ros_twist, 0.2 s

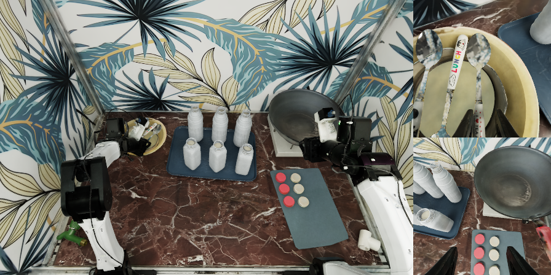R 344 -280 288, 73 11 -67, 14 -99 0, 58. L 498 302 75, 61 -35 -71, -47 -88 2, 27. Camera -97 51 884, 61 -1 -79, 0 -100 1

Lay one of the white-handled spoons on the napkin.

right_twist: {linear: {x: -0.002, y: 0.000, z: -0.002}, angular: {x: 0.00, y: 0.00, z: 0.00}}
right_gripper: {position: 0.058}
left_twist: {linear: {x: 0.016, y: -0.007, z: -0.025}, angular: {x: 0.01, y: 0.01, z: 0.01}}
left_gripper: {position: 0.027}
